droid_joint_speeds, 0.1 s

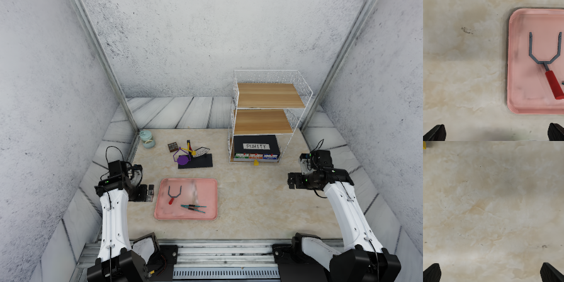R joints -7 63 59 -62 0 -4, 244 -337 173, 40 -5 -91, -7 -100 2, 92. L joints 22 60 56 -69 7 20, 199 364 157, 31 -1 -95, 1 -100 1, 93. Camera -135 56 890, 66 0 -75, -1 -100 0

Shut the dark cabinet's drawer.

[-0.28, -0.07, -0.11, -0.10, -0.11, -0.34, 0.00, 0.00, 0.00, 0.00, 0.00, 0.00, 0.00, 0.00]
